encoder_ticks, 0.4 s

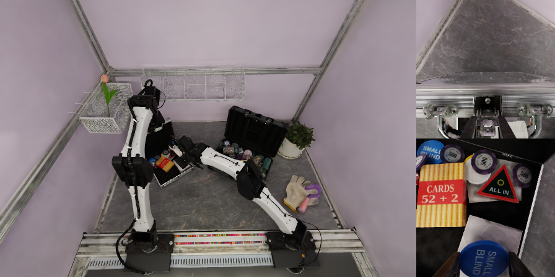R joints 53 149 135 -41 0 -1, 391 199 69, 36 45 -82, 79 -61 0, 47. L joints -4 123 140 -86 -14 -34, 467 322 257, 35 23 -91, 55 -83 0, 23. Camera -118 56 879, 63 -1 -78, -2 -100 0
2646,3739,3586,1577,2050,2039,47,2007,3445,3637,1071,1884,1661,23

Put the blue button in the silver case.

2644,3745,3573,1611,2046,2040,37,2007,3445,3637,1071,1884,1661,7
